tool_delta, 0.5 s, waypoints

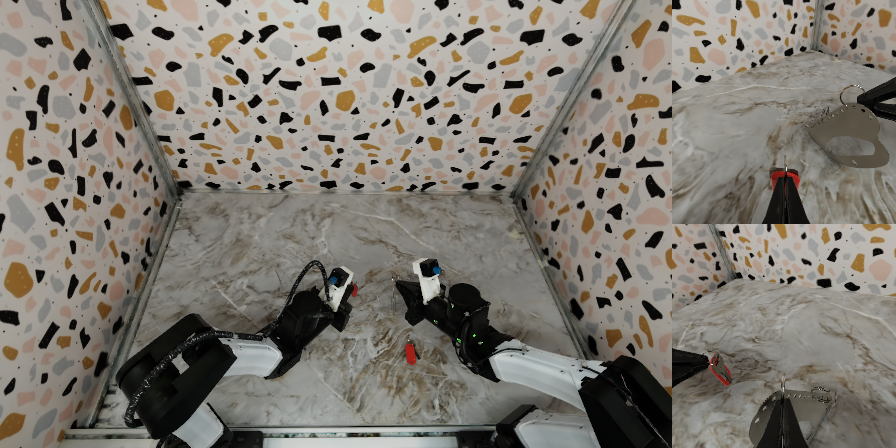R 171 738 430, -59 30 75, 81 17 56, 2. L 51 750 424, 63 25 74, 76 -1 -65, 2. Camera 875, 2 77 64, 100 -2 0

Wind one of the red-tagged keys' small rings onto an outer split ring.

R510497496501505500499 L505501502501504503498
